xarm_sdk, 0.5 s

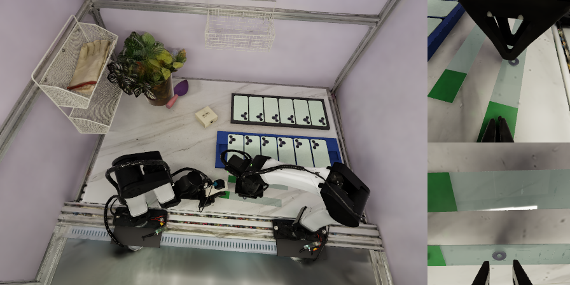R 120 -98 32, -2 0 -100, -8 -100 0, 21. L 117 -3 14, 16 -86 -49, -98 -18 -1, 3. Camera -158 34 919, 49 1 -87, 7 -100 2
right.set_servo_cartesian([119.6, -97.6, 32.1, 179.7, 0.9, -4.6])
right.set_gripper_position(191)
left.set_servo_cartesian([117.4, -2.8, 13.7, -179.1, -60.6, -80.7])
left.set_gripper_position(24)

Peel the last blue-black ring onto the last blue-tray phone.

right.set_servo_cartesian([115.7, -95.4, 28.0, 180.1, 0.3, -4.9])
right.set_gripper_position(187)
left.set_servo_cartesian([116.5, -0.2, 9.0, -180.3, -59.0, -79.6])
left.set_gripper_position(34)
